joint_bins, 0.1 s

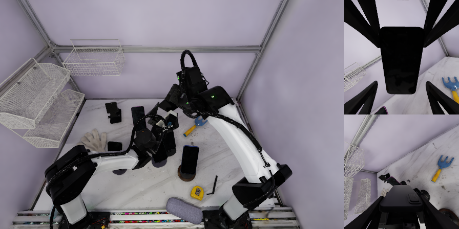R joints 31 96 115 -59 8 52, 388 -94 356, 71 27 -65, -18 -82 -54, 71. L joints -51 108 59 63 -29 42, 390 -48 284, 91 -35 23, -18 -82 -55, 92. Camera -57 -62 795, 64 -1 -77, -1 -100 1

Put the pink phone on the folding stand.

128 128 128 128 128 128 158 129 129 130 127 129 128 255
